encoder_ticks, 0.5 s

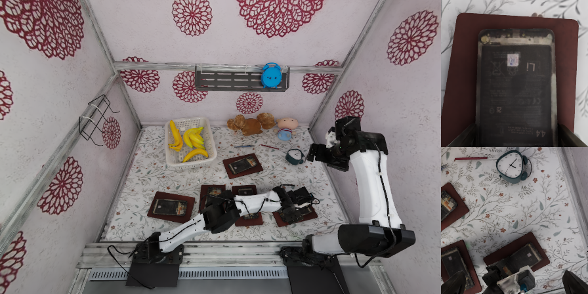R joints -8 82 98 -84 -1 11, 290 -338 287, 39 -5 -92, -29 -95 -7, 91. L joints -72 150 130 -42 -1 -2, 187 -282 22, 16 -46 -87, -95 -32 0, 75. Camera -135 67 876, 64 -1 -77, 1 -100 2
1959,2981,3161,1089,2036,2172,91,1227,3752,3529,1574,2040,2029,75

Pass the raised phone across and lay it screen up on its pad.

1959,2981,3161,1089,2036,2172,92,1226,3746,3536,1561,2040,2027,32
